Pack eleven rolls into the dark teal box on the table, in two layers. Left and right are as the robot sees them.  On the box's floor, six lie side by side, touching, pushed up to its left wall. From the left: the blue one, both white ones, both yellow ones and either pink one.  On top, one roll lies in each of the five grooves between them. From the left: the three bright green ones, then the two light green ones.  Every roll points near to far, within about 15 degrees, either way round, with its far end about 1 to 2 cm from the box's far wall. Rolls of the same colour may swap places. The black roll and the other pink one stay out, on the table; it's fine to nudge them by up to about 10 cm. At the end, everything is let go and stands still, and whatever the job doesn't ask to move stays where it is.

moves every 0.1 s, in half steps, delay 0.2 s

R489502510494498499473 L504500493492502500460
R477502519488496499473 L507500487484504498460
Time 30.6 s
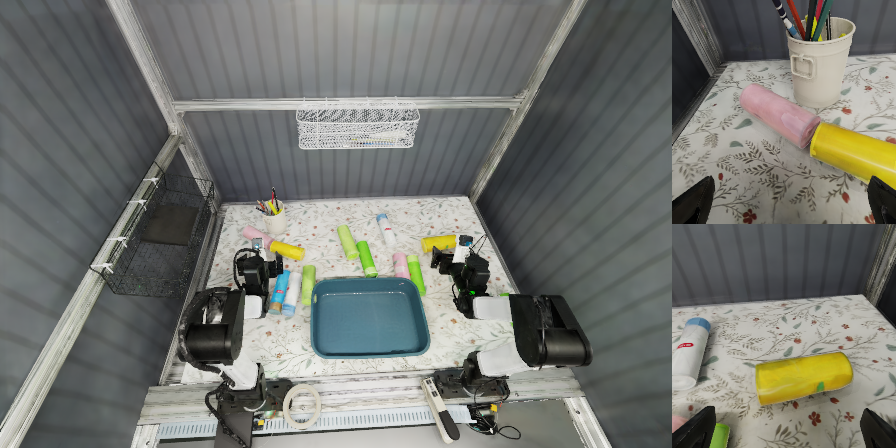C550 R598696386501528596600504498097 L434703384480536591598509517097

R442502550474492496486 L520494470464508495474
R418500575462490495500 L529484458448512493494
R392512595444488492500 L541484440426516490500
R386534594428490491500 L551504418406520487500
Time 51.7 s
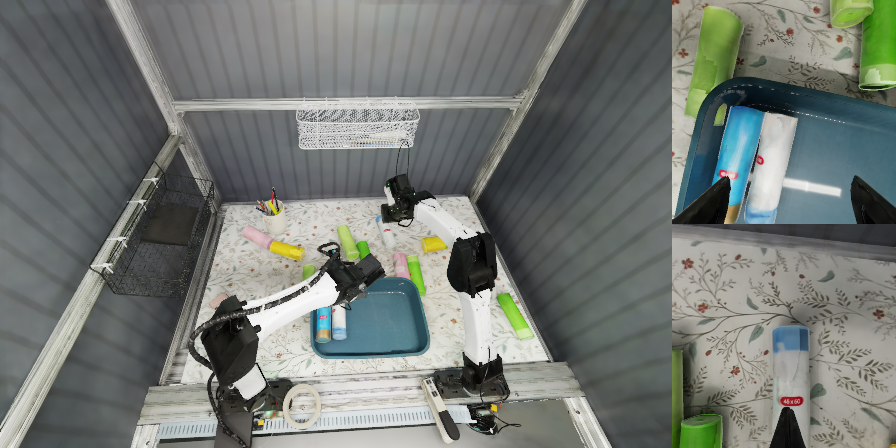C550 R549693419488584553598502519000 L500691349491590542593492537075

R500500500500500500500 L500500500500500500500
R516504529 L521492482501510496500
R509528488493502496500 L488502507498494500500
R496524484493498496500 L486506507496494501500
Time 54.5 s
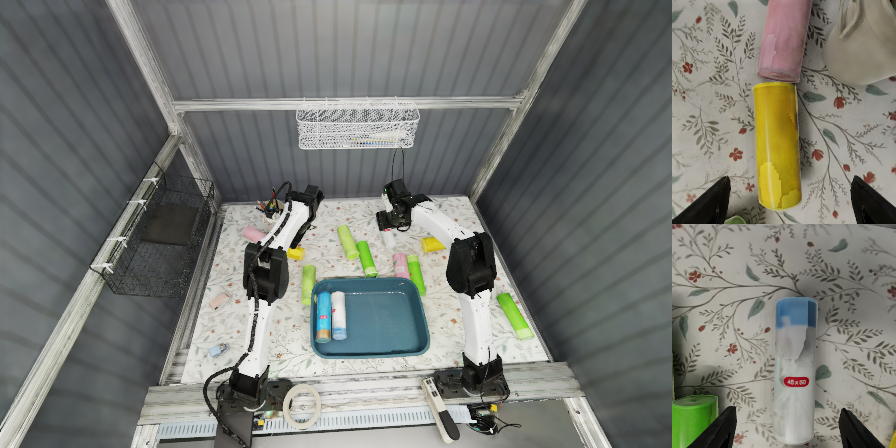C550 R550701419491588547598499522069 L455702401458589518532496595075

R503508503 L492502484494496509500
R501504502 L493504486494498509500
L494504490496498507500
L496504493496500507500
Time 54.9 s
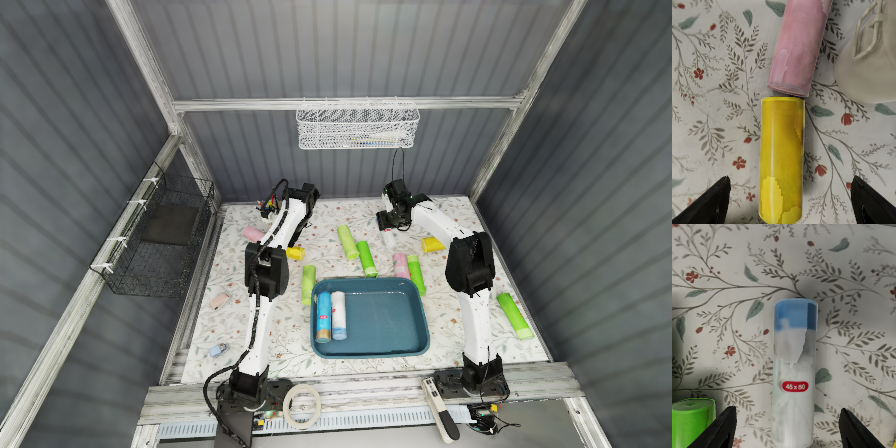C550 R551703420491588546598499522069 L454701401457589515529497596075

L497504495497500505500
L499504498
L502504499
hold
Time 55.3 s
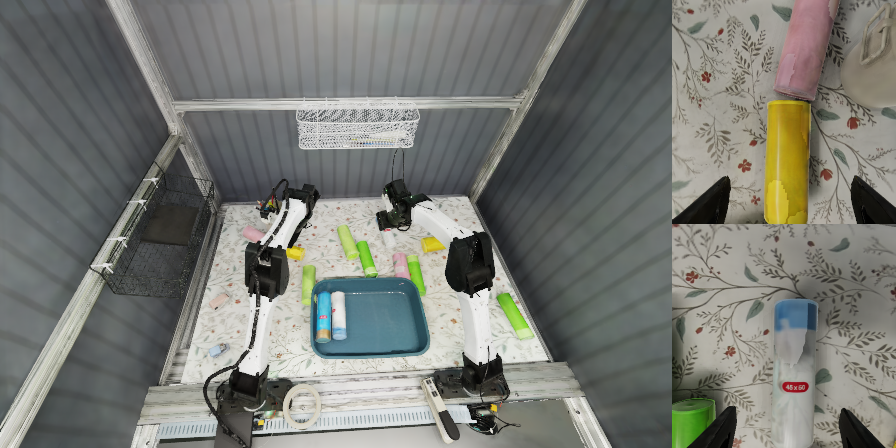C550 R551703420491588546598499522069 L453702400454588513528500596075

L504496501
L504496501
hold
hold
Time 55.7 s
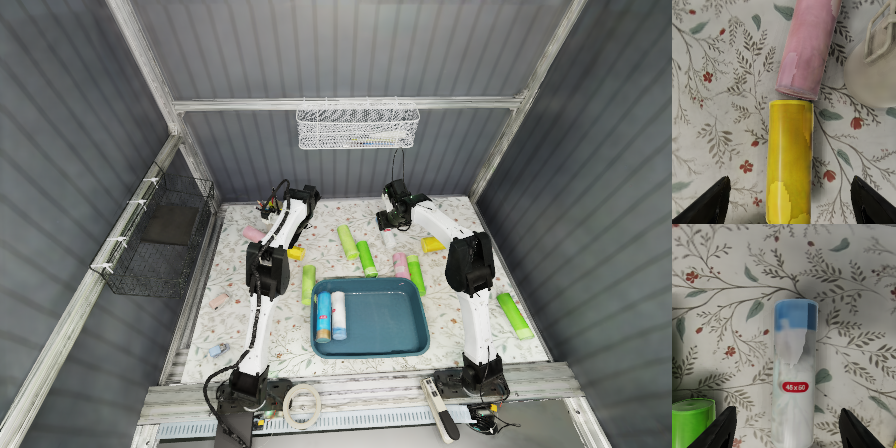C550 R551703420491588546598499522069 L453702400454588513528500596075

hold
R501508511504502501500
R503518519507504504500
R502552527507504504500
R504590528
R506608518
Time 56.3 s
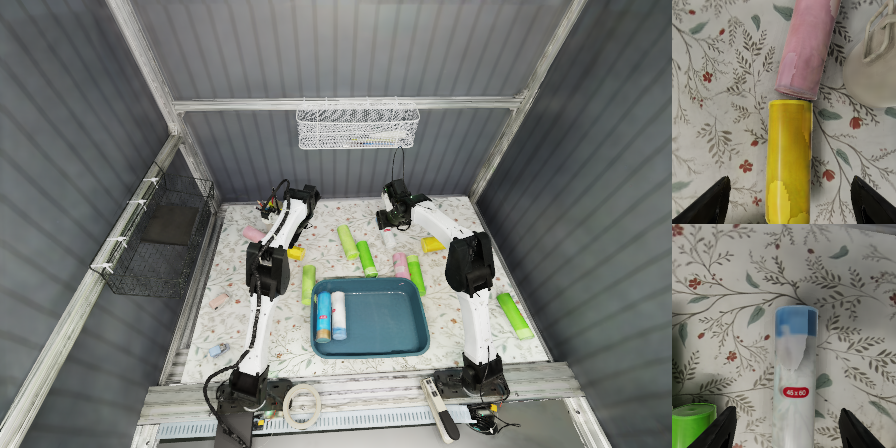C550 R550703422489586549598500522069 L453702400454588513528500596075

R505602512
R502572509
R501546513
R502528509
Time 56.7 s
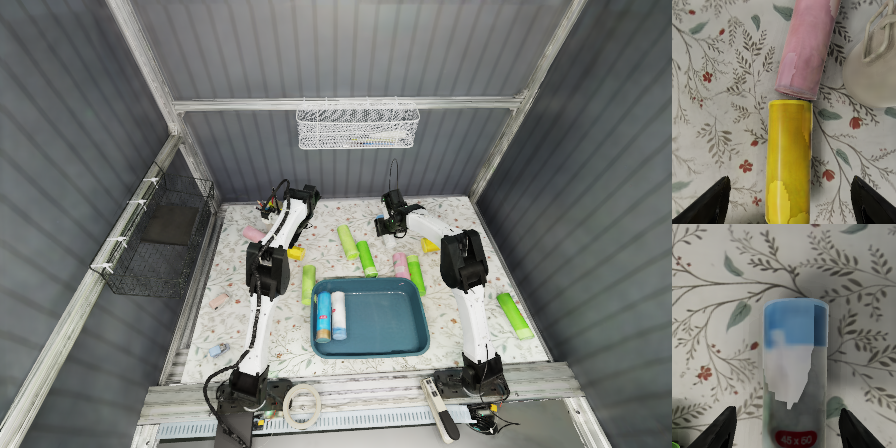C550 R551719424491588547598499521069 L453702400454588513528500596075

R503522503
R507520498
R507520496
R508522494
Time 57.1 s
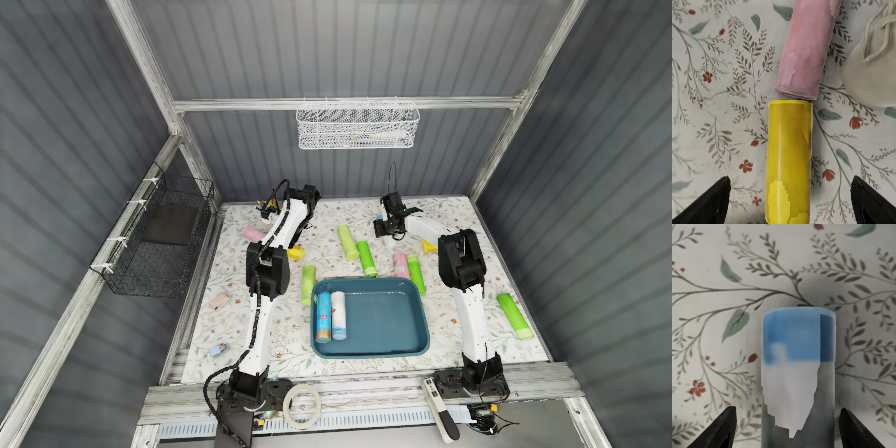C550 R550720426489586550598500521069 L453702400454588513528500596075

R508522492
R506520491
R503512495
R500504498
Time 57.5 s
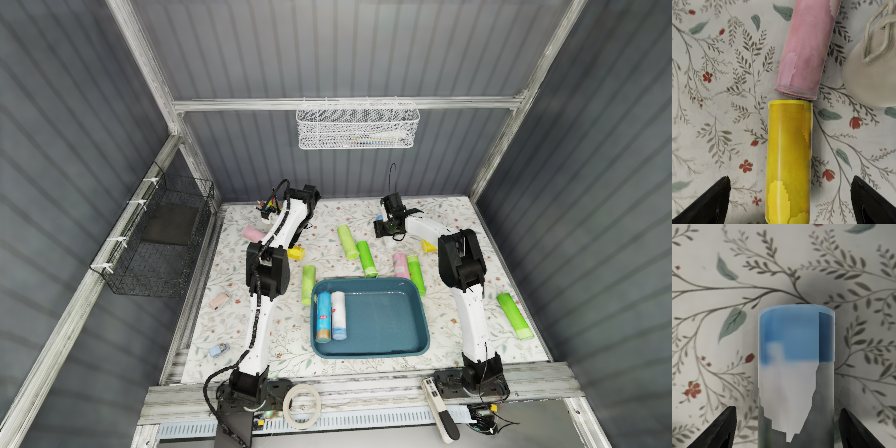C550 R551722425490586549598500521069 L453702400454588513528500596075

hold
hold
hold
hold
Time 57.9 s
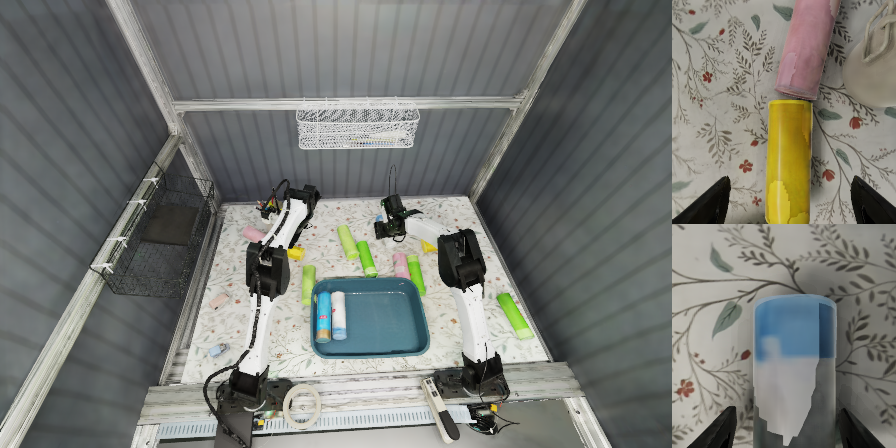C550 R551722425490587549598500521069 L453702400454588513528500596075

R500498500500500500460 L500514500
R500498500500500500460 L502528500502502500500
R500498500500500500460 L502564499503504503500
R500498500500500500463 L504586501507506504500
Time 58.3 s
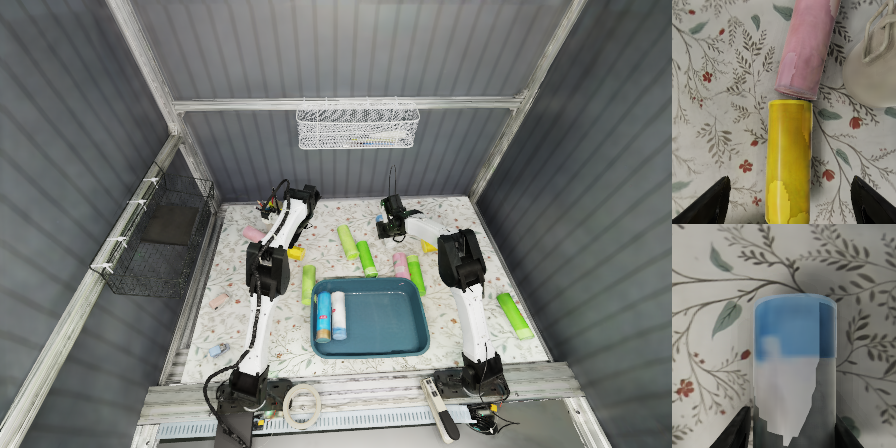C550 R551723425489587549598500521038 L453704400454588513528501596075

R500498500500500500465 L503574511512506501500
R500498500500500500465 L504552528518506500500
R500484498500500500465 L500528535521504499500
R501472496 L497524528516504500500
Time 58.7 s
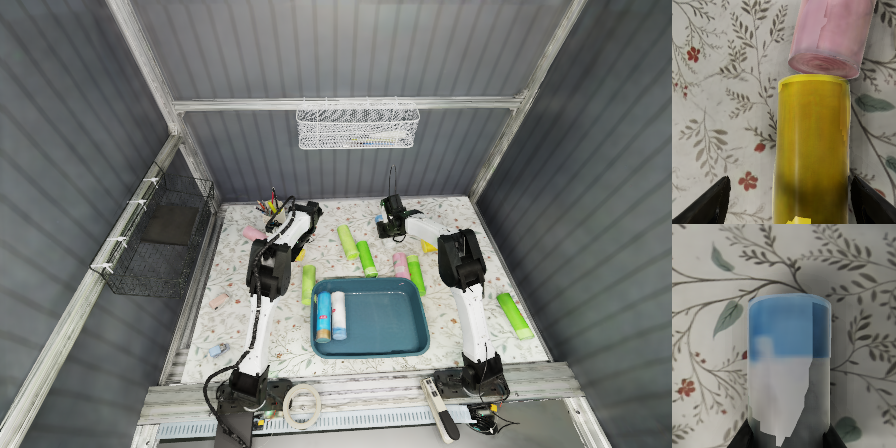C550 R551723425489587549598500521036 L454720396453588510530505595075

R501434494 L495512519512504501500
R502398490 L492502515510502502500
R497354477500504500490 L491496510507502504500
R491318469506506501490 L492494508505502503500
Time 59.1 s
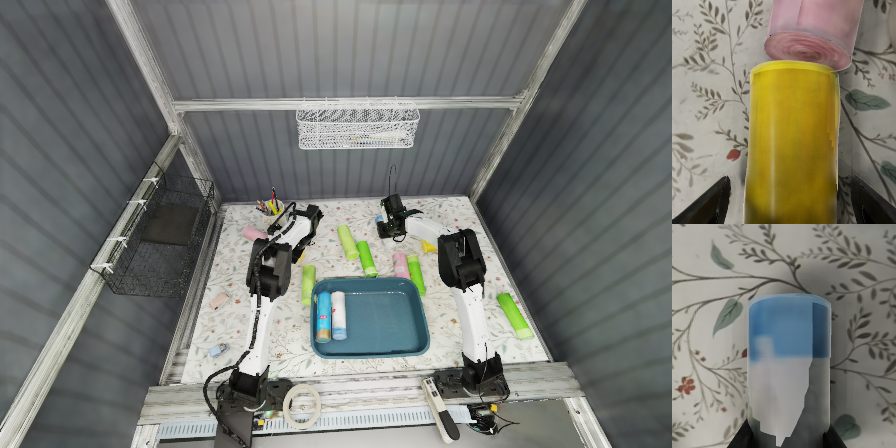C550 R551722423490588546598500521036 L454724399454588515531500595075

R475316436510508502490 L491494504
R460336404512510503490 L489494503
R441388364508508502490 L491492502
R435438344504510501490 L493490504
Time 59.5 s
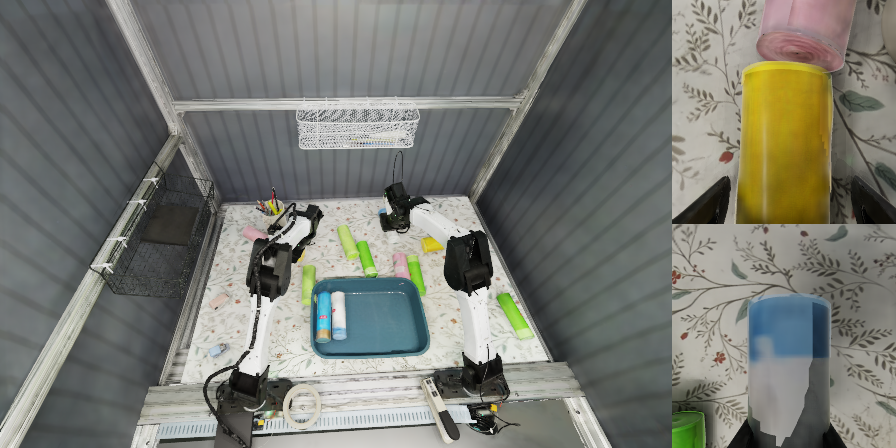C550 R550701417491588547598500517036 L454724399454587516531499595075

R440466343502512500490 L497488505
R442468352506516501490 L497488503
R444458361512518503490 L500494500
R443452362513518505490
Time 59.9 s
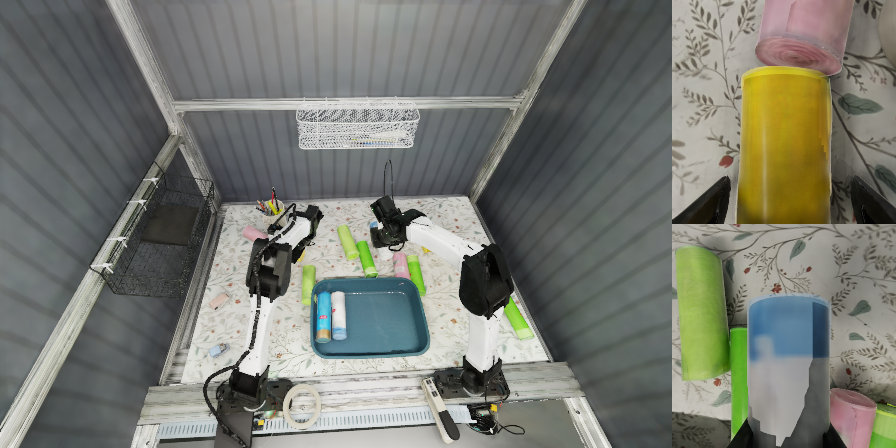C550 R538699389493590543598499518036 L454723400453587517532498595075

R446452361513520505490
R450458360511522505490
R455464357510522502490
R459468356510522502490
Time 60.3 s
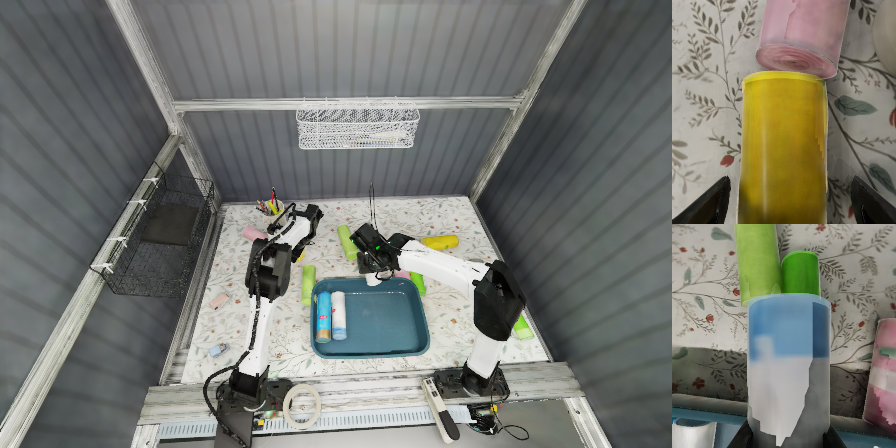C550 R525697365493589545599500515036 L454723400453587518532498595075

R471480375510524502490
R482490397510524502490
R497516437510522500490
R504540466511518499490
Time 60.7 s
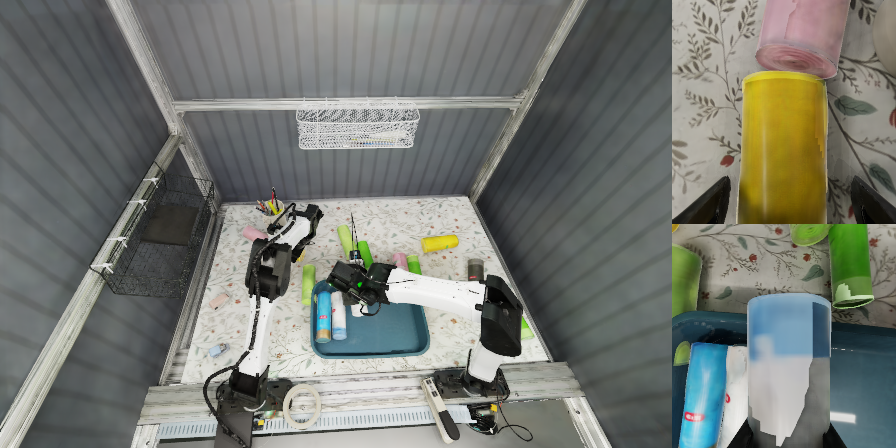C550 R515697341494589545599501512036 L454723400453587518532498595075

R508578494509514498490
R502604509509510498490
R495594513510506500490
R488570516511504505490
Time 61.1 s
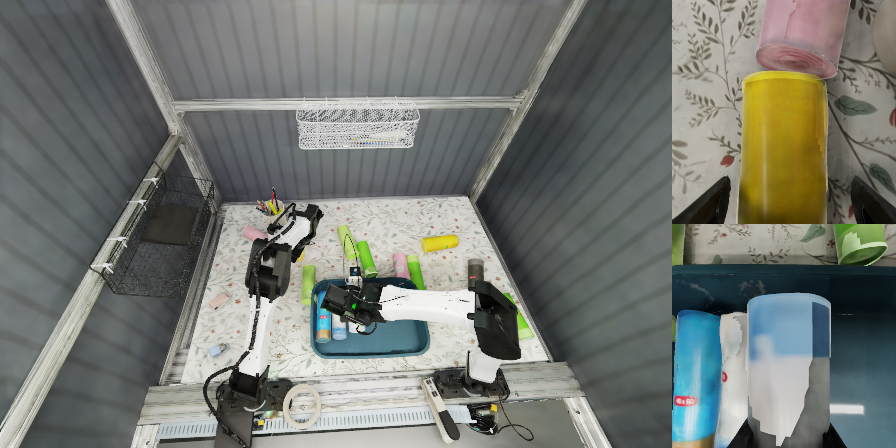C550 R516709336499589545600499505036 L454723400453587518532498595075

R481536518513502507490
R481520518513502507490
R486506513511502505490
R497500512510502500490
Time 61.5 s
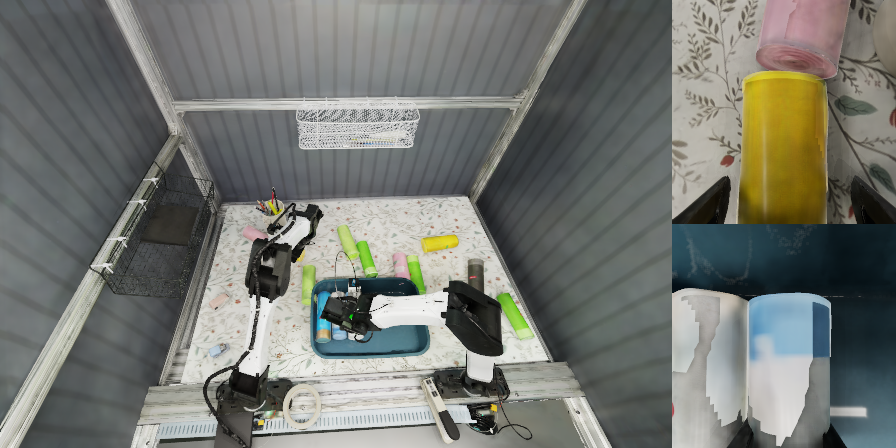C550 R515720336498589546600500505036 L454723400453587518532498595075

R502494509511502499490
R504494509509502498490
R506494508509502496490
R506494508509502496490
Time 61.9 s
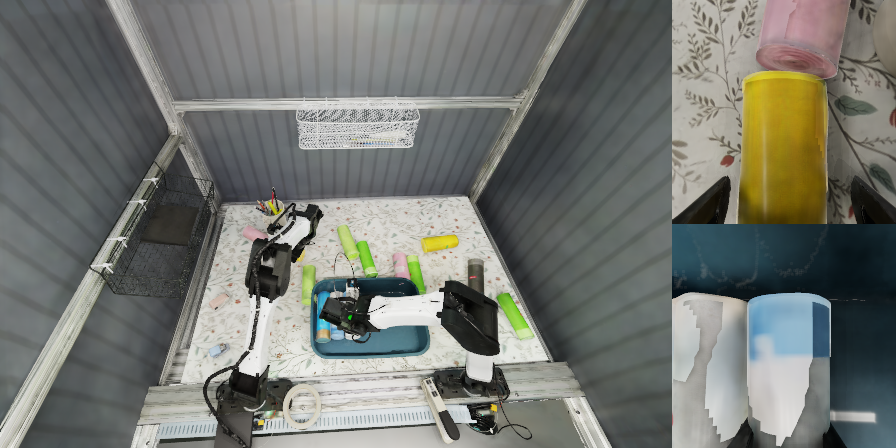C550 R513721337496588546600502504036 L454723400453587518532498595075

R507494506507502496490
R505496503
R504498499
hold
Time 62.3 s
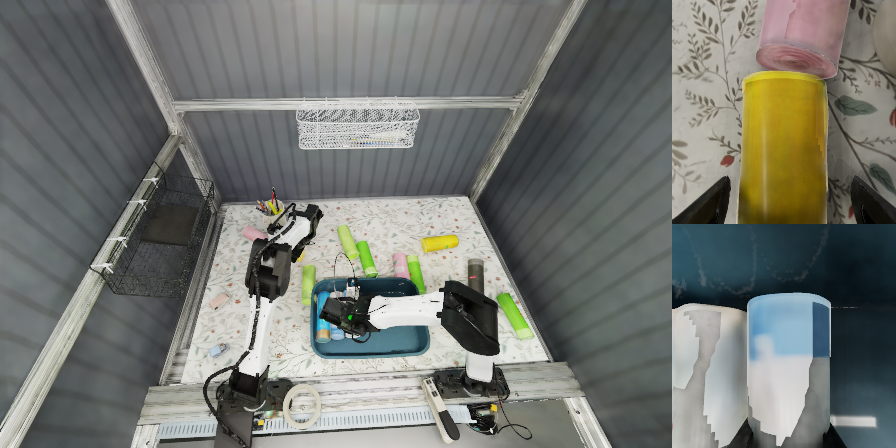C550 R514721338498587550600501503036 L454723400453587518532498595075

R503500497
hold
hold
hold
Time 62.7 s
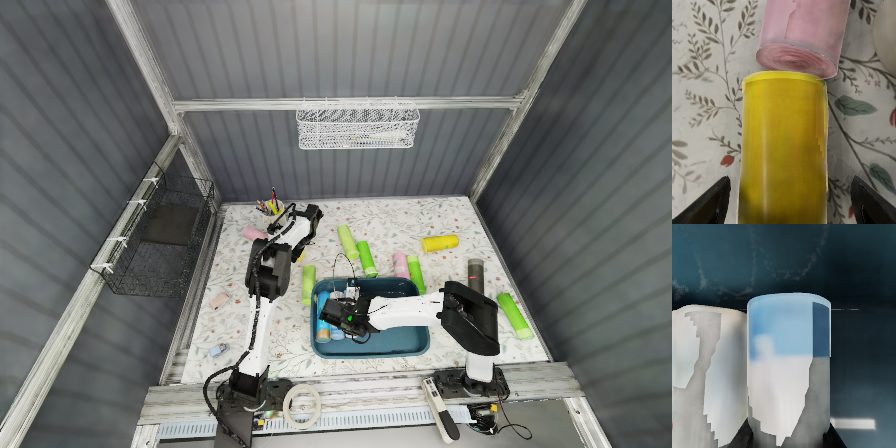C550 R514720338498586550600500503036 L454723400453587518532498595075

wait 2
R498500500500500502514
R498500500500500502514
R498500500500500502513
hold
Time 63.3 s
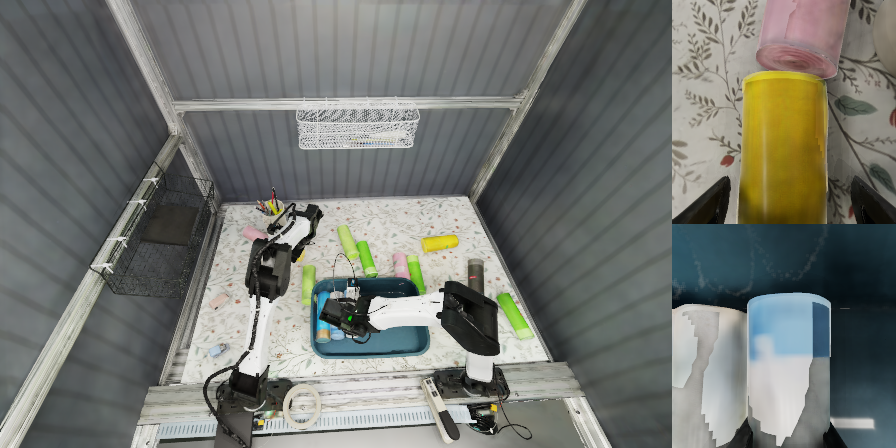C550 R514720338498587550600500503048 L454723400453587518532498595075

hold
hold
R500486500 L500502500500500500460
R498472500 L500500500500500500460
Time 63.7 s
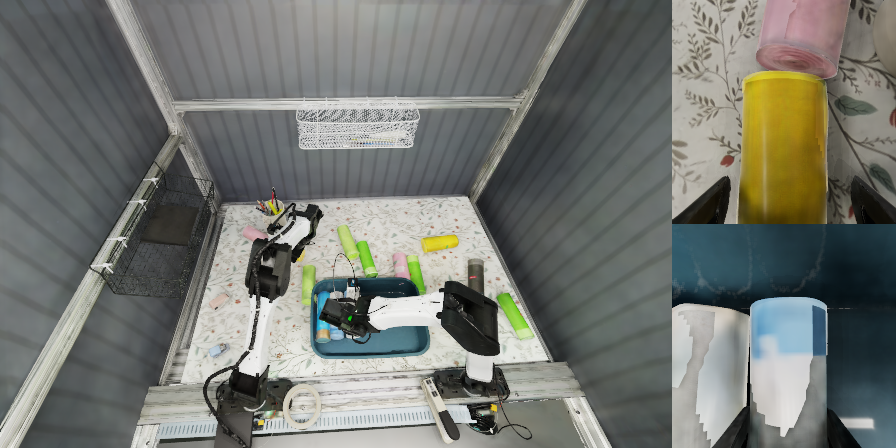C550 R514721338499587550600500503049 L454723400453587518532498595075

R498428500498506501500 L500500500500500500460
R496386501499514504500 L500500500500500500460
R503348511498530508500 L500500500500500500461
R523336514498544508500 L500500500500500500461
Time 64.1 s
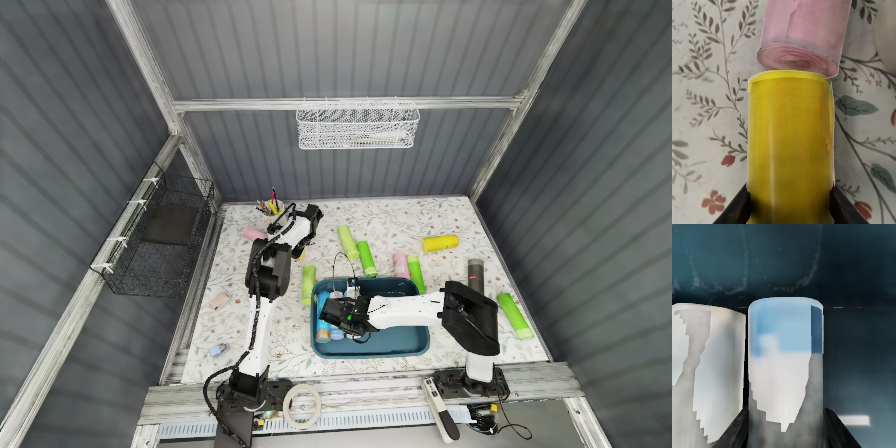C550 R514716338501587549600498501049 L454723400453587517532498595039

R571374536495554503533 L502488500500500500461
R614416557492560498533 L502474499
R653462583491564496517 L504436499
R656478594490562498500 L508398500500502500490
